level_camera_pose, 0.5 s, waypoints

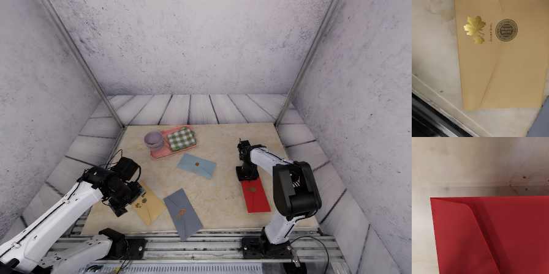R 201 752 355, 4 100 -3, 100 -4 6, 40. L -312 663 211, 2 100 2, 66 -3 75, 72. Camera 802, -1 75 66, 100 1 0
R550688339504600497600496506040 L422666303502600502566497575072

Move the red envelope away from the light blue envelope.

R565687346504600500600496502035 L422666303502600502566497575073
